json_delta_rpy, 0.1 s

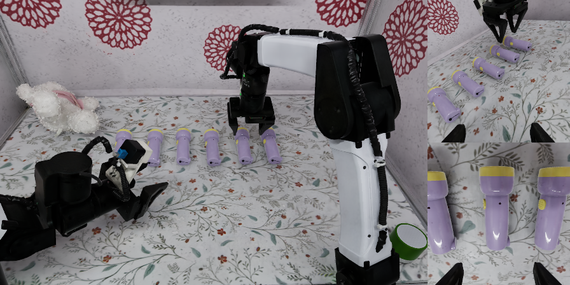R 408 -164 106, 16 -2 -99, -1 -100 2, 64. L 224 63 134, 70 -66 -28, -72 -66 -23, 64. Camera -190 -38 574, 76 -5 -65, -5 -100 1

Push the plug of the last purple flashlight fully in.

{"right": {"position": {"x": 0.5, "y": -0.1, "z": 0.6}, "grip": 0.69}}
